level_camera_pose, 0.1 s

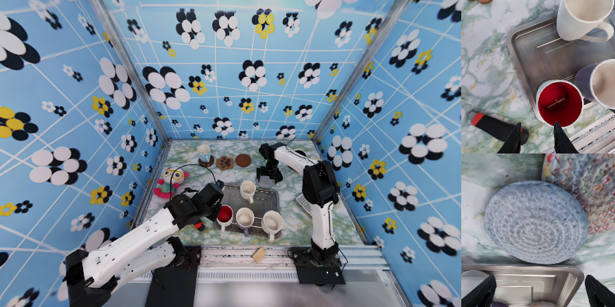R 210 743 401, -2 99 -17, 99 0 -12, 91. L -74 638 219, 23 89 38, 87 -2 -49, 34. Camera 798, 0 77 64, 100 1 0
R553686350498599483599500488091 L481660305523589538587498451034

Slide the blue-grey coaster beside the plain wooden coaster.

R552689348498598479599499488092 L480661303519589540590500456034
